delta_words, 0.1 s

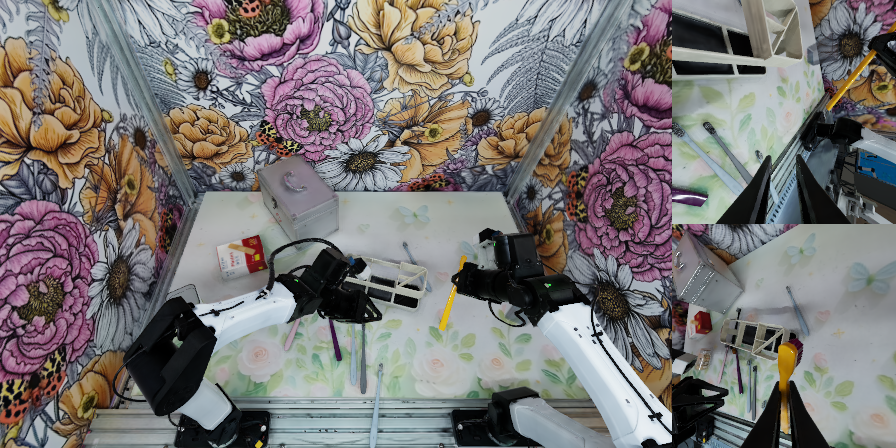R 278 676 406, -30 77 56, 92 39 -5, 9. L 85 744 350, 79 62 -1, 57 -74 -35, 26. Camera 883, 0 76 65, 100 0 0

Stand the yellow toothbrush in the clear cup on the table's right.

R right 50 up 15 away 10 tipaway 6 cw 9 tipright 10 close 9 L left 20 down 23 near 5 tipnear 4 ccw 5 tipleft 16 close 2
